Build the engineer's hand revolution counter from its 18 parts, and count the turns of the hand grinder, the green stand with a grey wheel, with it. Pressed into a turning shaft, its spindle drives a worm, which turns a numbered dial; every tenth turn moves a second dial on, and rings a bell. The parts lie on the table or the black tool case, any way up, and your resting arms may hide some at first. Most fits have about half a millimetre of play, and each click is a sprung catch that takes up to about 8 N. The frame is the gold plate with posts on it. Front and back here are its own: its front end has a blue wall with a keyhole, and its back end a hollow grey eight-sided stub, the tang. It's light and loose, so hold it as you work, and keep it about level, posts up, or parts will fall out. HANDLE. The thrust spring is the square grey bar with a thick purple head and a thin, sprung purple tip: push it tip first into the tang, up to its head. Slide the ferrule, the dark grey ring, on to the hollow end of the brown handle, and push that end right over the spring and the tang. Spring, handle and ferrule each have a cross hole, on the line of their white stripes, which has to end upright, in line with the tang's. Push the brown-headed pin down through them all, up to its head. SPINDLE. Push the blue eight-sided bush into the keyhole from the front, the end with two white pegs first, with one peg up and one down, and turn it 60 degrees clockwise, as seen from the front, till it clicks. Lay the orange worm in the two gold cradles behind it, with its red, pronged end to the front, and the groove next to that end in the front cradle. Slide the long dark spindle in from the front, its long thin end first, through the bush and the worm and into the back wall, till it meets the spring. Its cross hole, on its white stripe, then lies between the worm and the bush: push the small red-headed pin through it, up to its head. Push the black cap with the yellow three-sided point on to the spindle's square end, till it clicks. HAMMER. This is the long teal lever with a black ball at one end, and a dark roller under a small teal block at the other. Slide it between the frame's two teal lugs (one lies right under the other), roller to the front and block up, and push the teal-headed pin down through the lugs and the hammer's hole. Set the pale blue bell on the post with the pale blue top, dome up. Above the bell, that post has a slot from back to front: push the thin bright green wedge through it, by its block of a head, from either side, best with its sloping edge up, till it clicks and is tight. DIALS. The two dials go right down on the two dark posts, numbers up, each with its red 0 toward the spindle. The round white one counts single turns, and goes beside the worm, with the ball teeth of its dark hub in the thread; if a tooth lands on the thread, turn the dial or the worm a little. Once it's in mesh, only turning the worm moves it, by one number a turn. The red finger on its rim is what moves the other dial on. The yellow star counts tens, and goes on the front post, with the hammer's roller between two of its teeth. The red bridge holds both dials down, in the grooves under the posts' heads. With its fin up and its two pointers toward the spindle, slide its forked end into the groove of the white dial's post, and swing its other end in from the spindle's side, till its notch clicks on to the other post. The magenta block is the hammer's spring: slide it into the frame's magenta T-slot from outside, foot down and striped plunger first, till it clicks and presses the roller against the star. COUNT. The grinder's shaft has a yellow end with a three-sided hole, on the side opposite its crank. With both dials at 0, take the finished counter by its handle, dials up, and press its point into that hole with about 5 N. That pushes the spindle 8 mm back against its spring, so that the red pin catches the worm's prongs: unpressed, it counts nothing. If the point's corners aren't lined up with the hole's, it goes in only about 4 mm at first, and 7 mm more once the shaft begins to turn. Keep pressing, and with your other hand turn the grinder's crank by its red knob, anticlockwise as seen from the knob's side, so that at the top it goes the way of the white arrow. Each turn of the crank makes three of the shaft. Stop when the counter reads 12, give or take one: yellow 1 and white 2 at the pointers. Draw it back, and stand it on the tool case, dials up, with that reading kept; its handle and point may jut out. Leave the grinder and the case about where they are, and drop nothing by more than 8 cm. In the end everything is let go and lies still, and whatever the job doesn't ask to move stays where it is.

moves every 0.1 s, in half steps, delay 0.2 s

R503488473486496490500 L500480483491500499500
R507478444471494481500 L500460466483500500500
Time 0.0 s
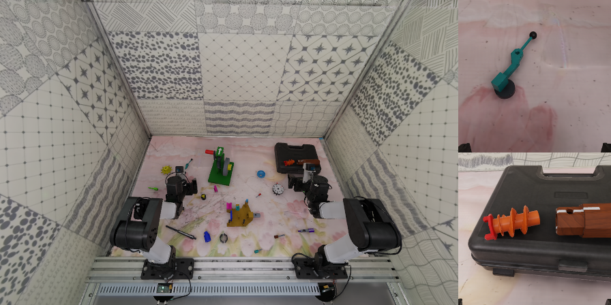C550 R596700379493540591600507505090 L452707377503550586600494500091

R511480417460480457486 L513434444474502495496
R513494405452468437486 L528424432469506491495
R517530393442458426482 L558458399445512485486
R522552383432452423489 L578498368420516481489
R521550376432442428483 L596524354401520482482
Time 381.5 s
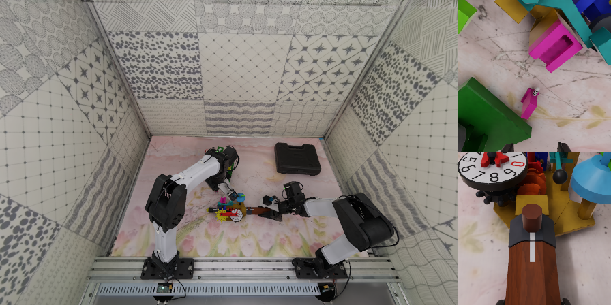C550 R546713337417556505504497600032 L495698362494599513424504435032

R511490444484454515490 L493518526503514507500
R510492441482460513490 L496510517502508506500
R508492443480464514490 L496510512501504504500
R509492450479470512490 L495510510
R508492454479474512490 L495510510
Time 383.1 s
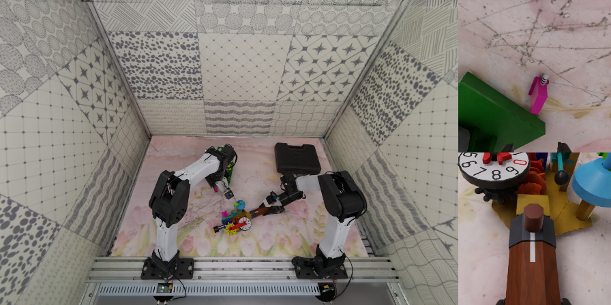C550 R549716339419552474465493594032 L493702368492598516417502444032

R506504470484500498490
R505502474486500497490
R506502481489500498490
R502502489493500498490
R502500495
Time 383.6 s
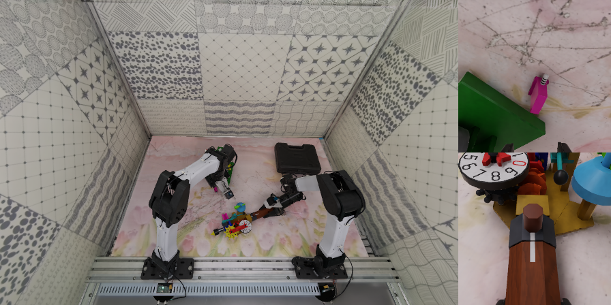C550 R550716336419550470464498593032 L493702368492598516417502444032

hold
hold
hold
hold
L500520500499500503500
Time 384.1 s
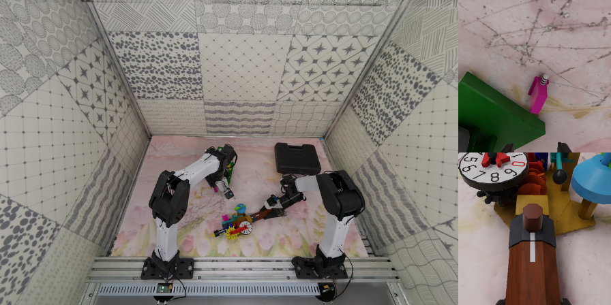C550 R550716334419550469464500593032 L493702368492598516417502444032

L498542501500498504500
L498542501
L493554498498498505500
L493552498
L493550498
L492546501
L494540500
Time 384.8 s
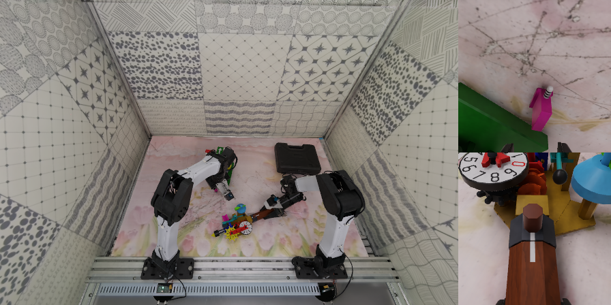C550 R550716334419550469464500593032 L493708369491598516418502443032

L493536498
L492532497
L492532497
L492534495
L491534493495502504500
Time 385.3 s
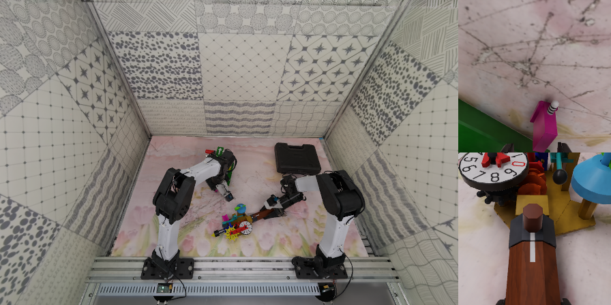C550 R550716334419550469464500593032 L493712370492598517418503443032

L491530493495502504500
L493524492495502504500
L492520490495502504500
L493518488495502504500
L493518488495502504500
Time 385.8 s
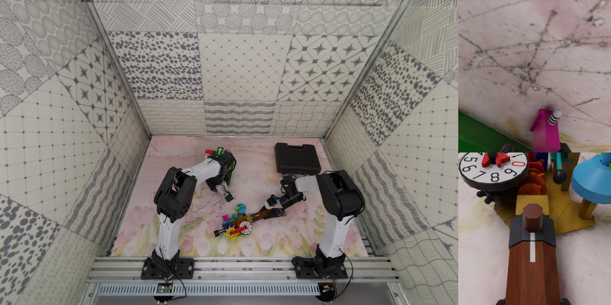C550 R550716334419550469464500593032 L492715371492598517418503443032

L493516488495502504500
L494514489
L495510493
L497504497
hold
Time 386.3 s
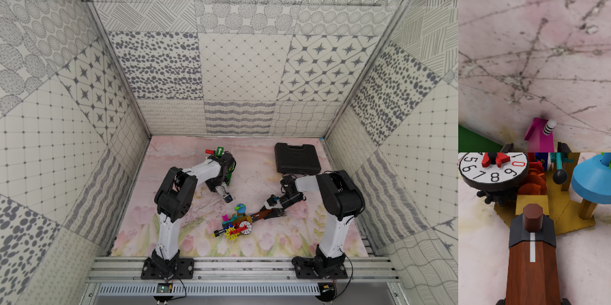C550 R550716334419550469464500593032 L492716370491598515418501443032

hold
L500500500500498500468
L500500500500498500468
L500500500500498500488
L500500500500498500493
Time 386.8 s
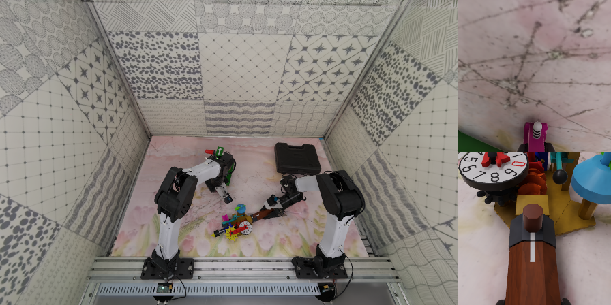C550 R550716334419550469464500593032 L491717369490598515418500443010

L500500500500500500493
L502500499500500500493
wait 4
L499474492
L497450482496502501493
L506432459496506500493
L516414440499512496493
L530412427502516493493
L534424414501518491493
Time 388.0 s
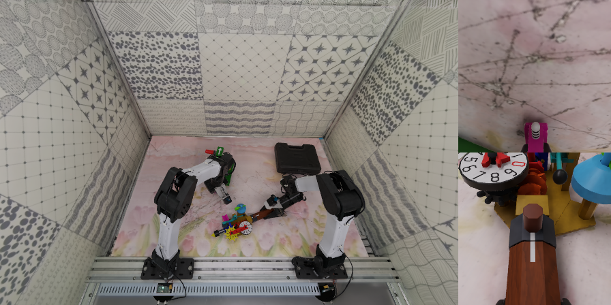C550 R550716334419550469464500593032 L491714366488599512417497444008

L524448418497516493493
L522468417495514493493
L521476421495514493493
L518480442497510493493
L519482450499510492493
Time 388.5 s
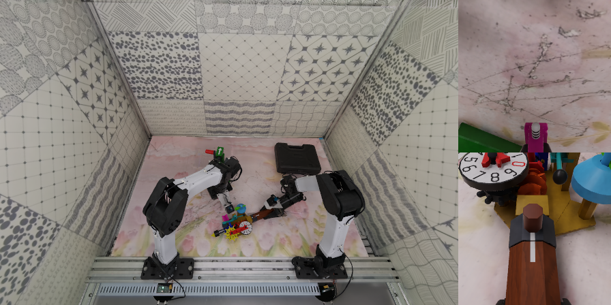C550 R550716334419550469464500593032 L496705352492599514411499454008

L517486455501508491493
L514488463501506491493
L518488468501506491493
L520488475502504489493
L517488478503504490493
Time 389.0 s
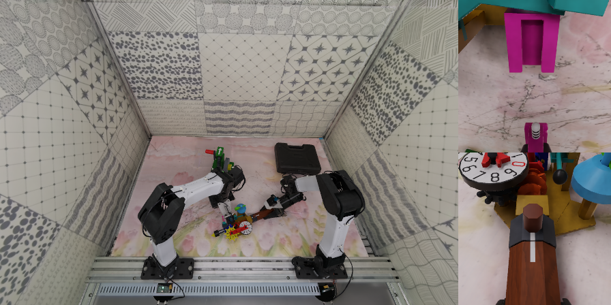C550 R550716334419550469464500593032 L498705343492599512408498460008

L517490478503504490493
L517490483503502490493
L515492484503502490493
L515492484503500490493
L515494484503500490493
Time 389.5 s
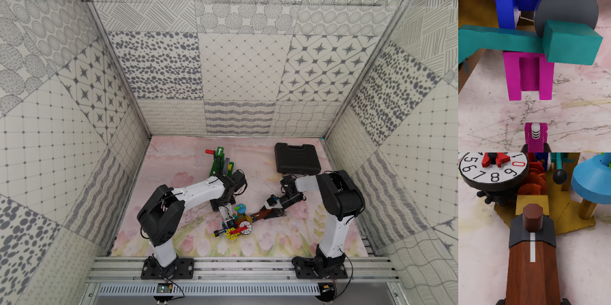C550 R550716334419550469464500593032 L499707339493599512407498463008

L515494484503502490493
L514492486503502490493
L512488491503500490493
L513484495503500490493
L511482496503500490493
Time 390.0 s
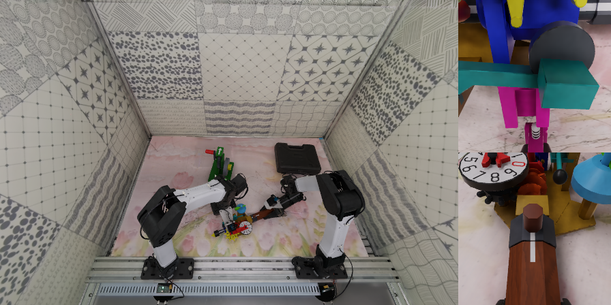C550 R550716334419550469464500593032 L500709337493599511407497463008

L511482496503500490493
L511482494501502491493
L509484495502502493493
L505492496
hold
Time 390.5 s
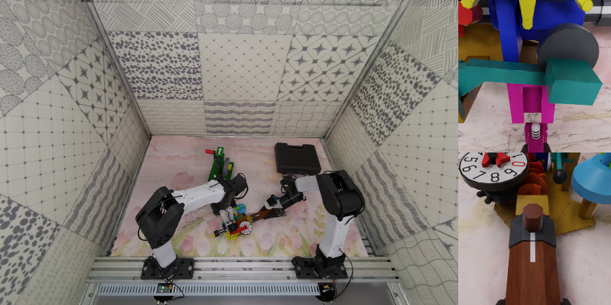C550 R550716334419550469464500593032 L501707337496599513407501463008

hold
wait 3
L500502496
L501502491498500501493
L503502490
L503500490
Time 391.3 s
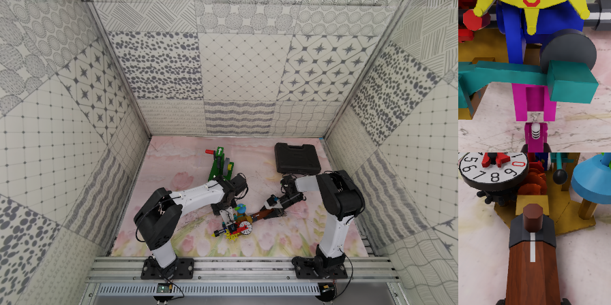C550 R550716334419550469464500593032 L502707336497599512407502463008

L502500493
L500500496
hold
hold
hold
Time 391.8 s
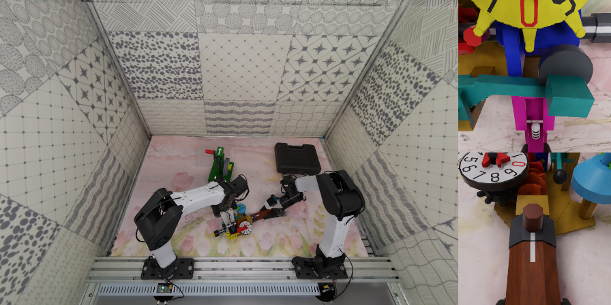C550 R550716334419550469464500593032 L502707335497599512407501464008

L499498498499498498493
hold
L500498496
L499500496
L500502496
L501504497
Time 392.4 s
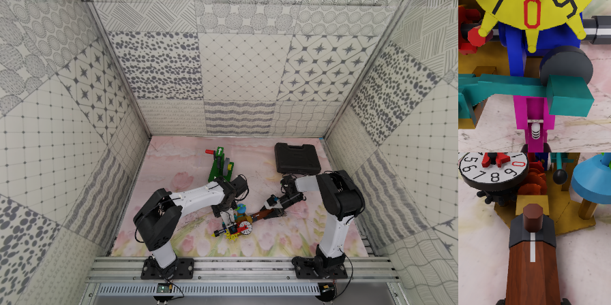C550 R550716334419550469464500593032 L502707334497599512407502463008

L503502497
L504502499
L503500497
L502498499
L501498497
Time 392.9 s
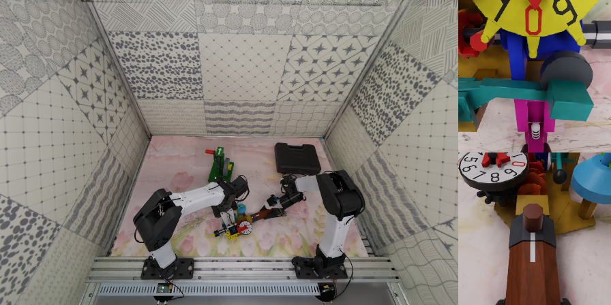C550 R550716334419550469464500593032 L503707334498599512407502463008

L499498498
L499498496
L499500496
L499500496
L500500496
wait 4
L503500490
L506500483
L507500478
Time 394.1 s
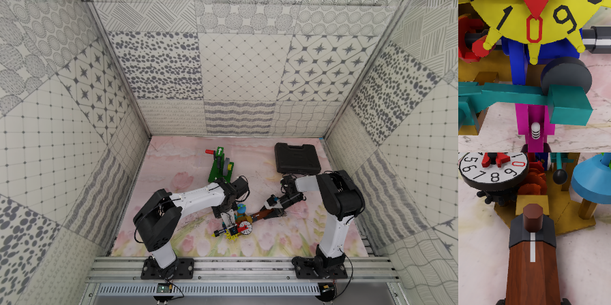C550 R550716334419550469464500593032 L503707333498599512407502463008

L507500478
L507502480
L510502477
R501506513502504499490 L512504463488502496493
R500510523506506498490 L516506451479504495493
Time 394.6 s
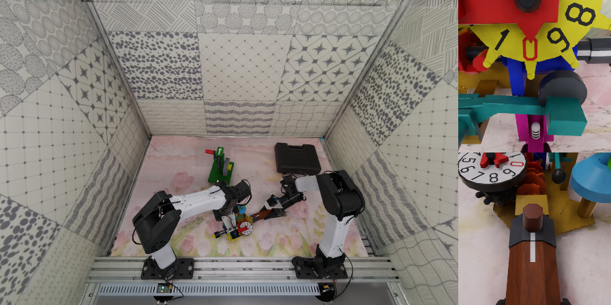C550 R550716334419550469464500593032 L504707330497599513407502463008

R503514535509508496490 L517508438471506492493
R507518547513510495490 L520508424462506491493
R504512556516514498490 L523510408455508489493
R502508568518516502490 L526510394448510488493
R500502579521518505490 L527508379441510486493
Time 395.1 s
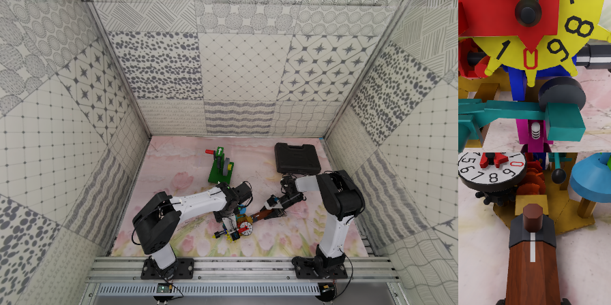C550 R550716334419550469464500593032 L504707329496599514407502462008

R500496590524522506490 L529508363433512483493
R500496590524522506490 L530508365433512483493
R499498588524520506490 L529508367434512484493
R499498588524520506490 L529508367434512484493
R499496588524520506490 L529508369434512484493
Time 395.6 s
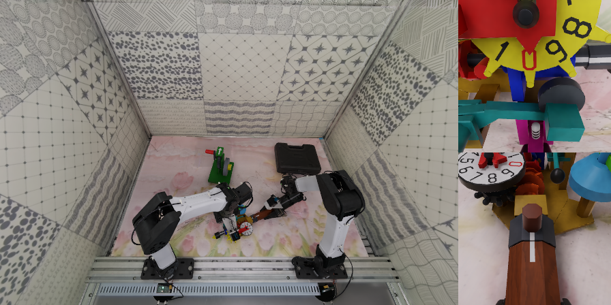C550 R550716334419550469464500593032 L504707328496599513407502462008

R502506568518516502490 L522508395447510486493
R504512554515512499490 L520508418457508489493
R505518541513510495490 L517508433464506490493
R505518541511510496490 L517508433464506490493
R504514533509508496490 L514508446471506492493
R502510527507506497490 L513506456476504492493
R502508521506506498490 L510506464479504495493
R500508517504504499490 L510506470483504494493
R501506513 L508504476485502495493
R499504509502504499490 L508504482488502496493
R498502507500502500490 L506504487490502497493
R497502503 L504502494493502498493
R496500501 L505502496495500498493
L505502496
L504502494
L504502494495502498493
L504502494495502498493
L504502494
R497500503 L504502494
R498500505 L504502494
R500500504 L504502494
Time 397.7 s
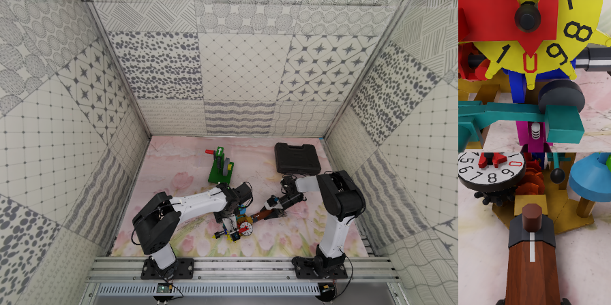C550 R550716334419550469464500593032 L504707328496599513407502462008

R500500504 L504502494
R500500504 L504502494
R498500505 L505502496
R500500504 L505502496
R500500504 L505502496
R499500503 L505502496
L505502496
L503502497
L503500497
L503500497
L503500497
L503500497
L502500495503496501493
L503500490505494502493
L503500486505494502493
L506500483505496502493
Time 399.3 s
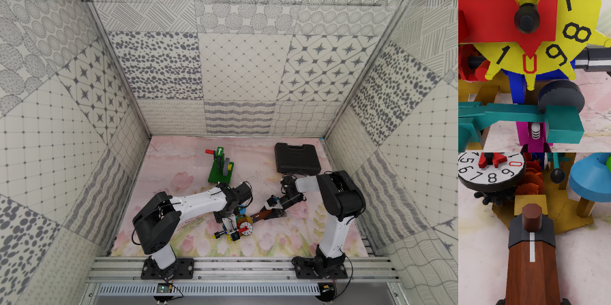C550 R550716334419550469464501593032 L504707328496599512407501462008

R502506516504502499490 L511504468495500498493
R505512530507506497490 L515506454485504495493
R506516545514508497490 L519508437476506492493
R509522557518510495490 L524510422468508489493
R507514570521514498490 L528510406459510488493
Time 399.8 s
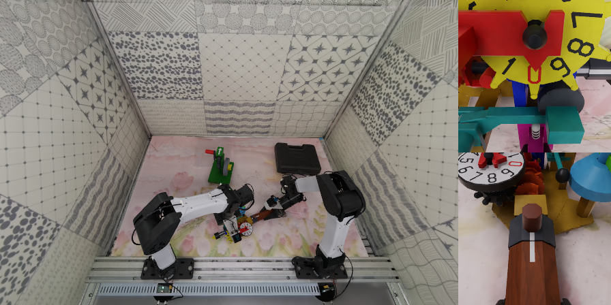C550 R550716333420550469464501593032 L505707327495599513408501460008

R504508584524516502490 L533510389451510484493
R503500597528520506490 L535506373442512482493
R501494611531524509490 L538504359435512480493
R501494611531522509490 L537504360435514480493
R501494609531522509490 L535504361435514480493
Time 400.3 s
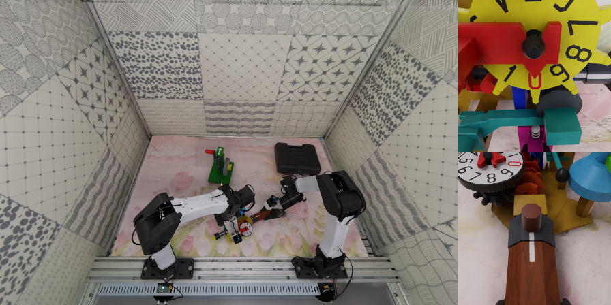C550 R550716333419550469464501593032 L505707325495599512408500460008

R503494608531522509490 L535504362436514479493
R503494608531522509490 L534506363436514479493
R503494608531522509490 L535506362436514479493
R503494608531522509490 L535508362436514479493
R505508580524516502490 L527508402454512485493
R508522550515510494490 L518508440473508491493
R503510525507504497490 L508504476490506495493
R500498500498500501490 L498500511507502502493
R500500500 L499500509507502502493
L498500507506502500493
L500500506506502500493
L500500506506502500493
L500502506506502500493
L500502506506502500493
L500502506506502500493
L500502506506502500493
L500500506506502500515
L500500506506502500515
L498500507507502502512
L488500519513500506500
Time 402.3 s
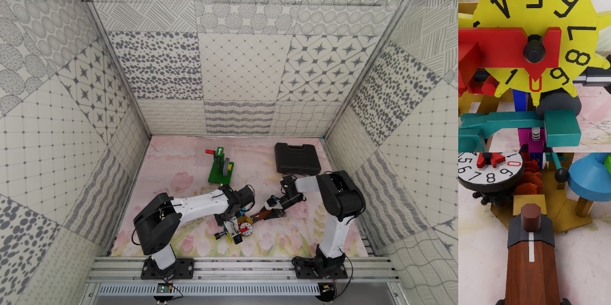C550 R550716334419550469464500593032 L506707324497599510408501460016

L488500519513498506500
L488500519513498506500
L487498518511498507500
L489496515508498505500
L486472503505496507500
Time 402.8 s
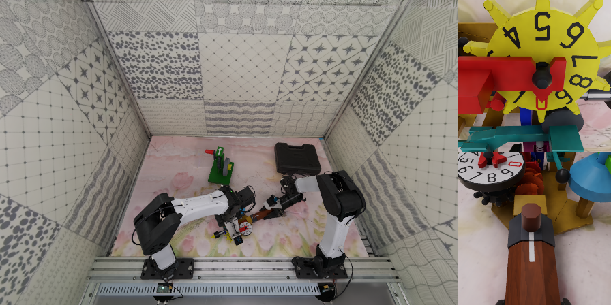C550 R550716334419550470465500594032 L507707324498599510408502461022

L486450492498496507500
L494426502501490502500
L506410517506482493500
L511408545515472484500
L510412567522462479500
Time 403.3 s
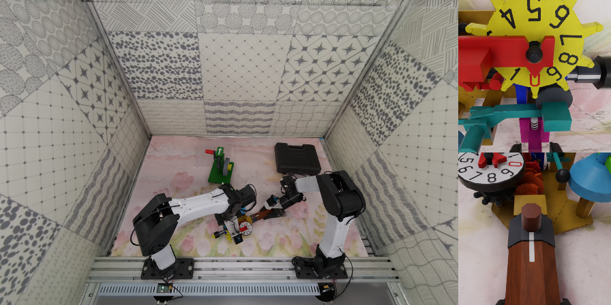C550 R550716334419550470465500594032 L506702325495599512408501460022

R503478497497500499490 L509424586528454477510
R506456493 L512432598531450473510
R525444514496510500490 L516440603532448471513
R541430534498516501490 L522444607535448468508
R553428555499524503490 L527450612536448465512
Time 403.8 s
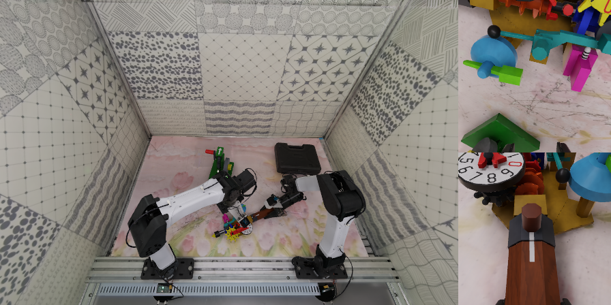C550 R551716335420551470465501594032 L509688337503597525420518442033

R553428561498528507490 L529458615536448465508
R552432559497530510490 L527470610533450468500
R552436559495530515490 L526478603532454471500
R553442566496532517490 L526486595530458472500
R553448572496534517490 L526486595532460471500
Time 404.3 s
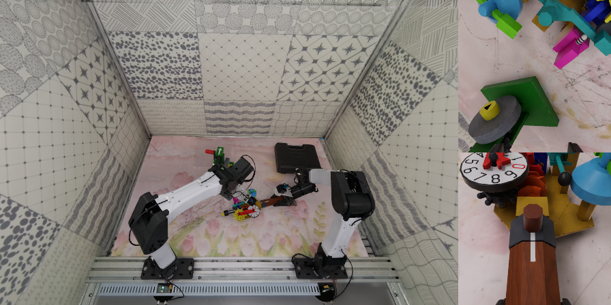C550 R565710350419557487483499599032 L511682354509589544444541428046

R547460572494536517490 L522490590530462472500
R540464572493536520490 L518496585527464475500
R530466574494534519490 L513502574522466479500
R525466578499534520490 L510506567521470481500
R516464569502530521490 L508506561517474483500
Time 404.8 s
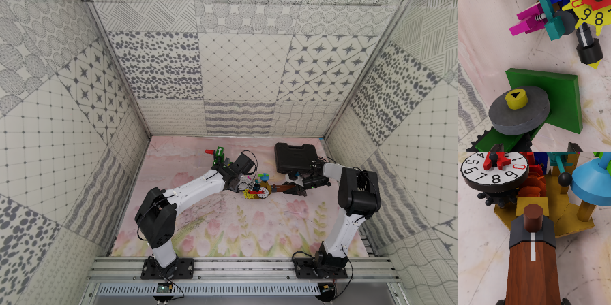C550 R580708365419558506506498600032 L515682367509581558465557426046

R509462563503526520490 L507506557518476485500
R493462554504518522490 L504504545513480489500
R481460550506514521490 L503502535509486490500
R465460537508508521490 L502498527508490493500
R455460528510504520490 L501494525508492493500
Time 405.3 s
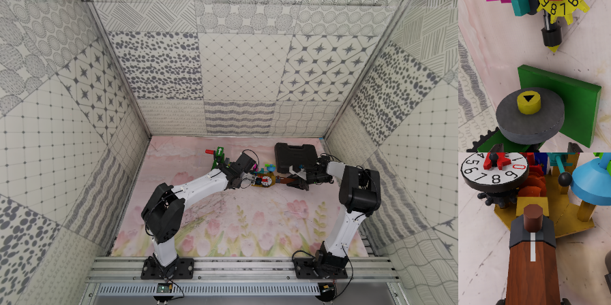C550 R586710376422559519524500597032 L516685374507576564477564427046

R447460518508500521490 L500496523506492493500
R439462508508496521490 L500496522506492493500
R447462501508494521490 L500498517505494496500
R457460499507494519490 L502498512503496497500
R465458498507494519490 L503496507
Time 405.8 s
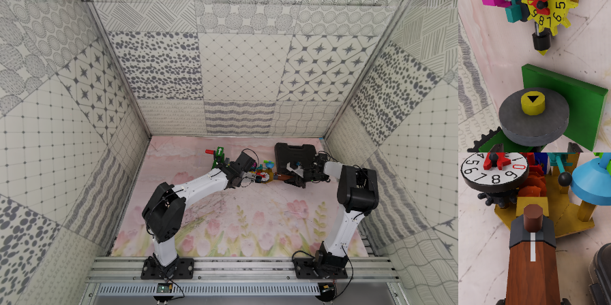C550 R584710380422559523529500596032 L516685376507575566480566427046

R469458497507494519490 L503496503
R469458497507494519490 L501494502
R469458497507494519490 L503494501
R470458499509496518490 L503494501
R474460499509496518490 L503494501
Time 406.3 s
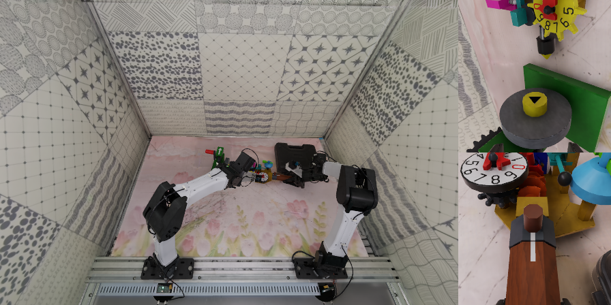C550 R582710380422559523528501596032 L516685376507575566482566427046

R481460501508496516490 L503496501
R489460506510498515490
R492466507509498512490
R496476506508498510490
R498486505504500505490
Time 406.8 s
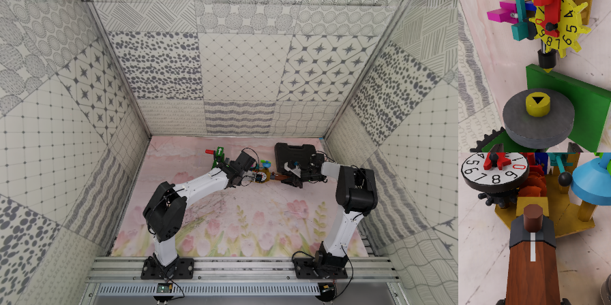C550 R579708379419555522527502596032 L516684377507574567482567428046

R500496504
R501500504
R503500503
hold
hold
